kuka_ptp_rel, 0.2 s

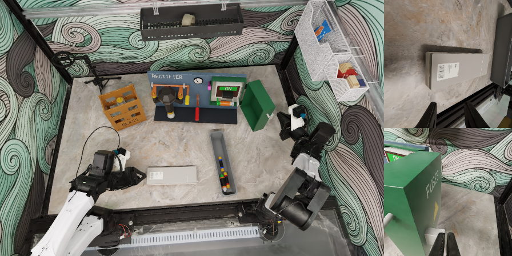R joints -40 75 31 23 -59 -21, 337 -400 190, 92 34 -20, 36 -93 4, 2. L joints -17 46 27 -44 31 -31, 156 167 96, 23 -60 -76, 2 -78 62, 35. Camera -103 -26 992, 46 -2 -89, -7 -100 -1

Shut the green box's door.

R: PTP_REL {A1 0.85, A2 1.41, A3 0.31, A4 1.68, A5 0.14, A6 1.92}
R: GRIP(2.1)
L: GRIP(34.2)
